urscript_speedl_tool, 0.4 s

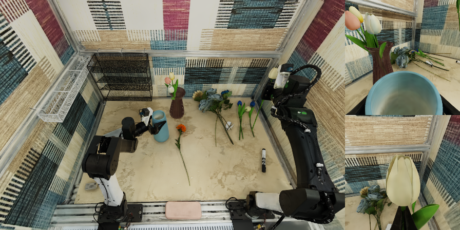R 426 466 541, 17 28 95, 99 -1 -17, 4. L -70 695 536, 81 0 58, 58 -1 -81, 77. Camera 884, 0 78 62, 100 0 0

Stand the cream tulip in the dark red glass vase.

speedl(in_tool([0.148, -0.205, 0.013, 0.56, 0.25, -0.07]), a=5) # right
rq_move(255) # right
speedl(in_tool([0.000, 0.000, 0.000, 0.00, 0.00, 0.00]), a=5) # left
rq_move(158) # left
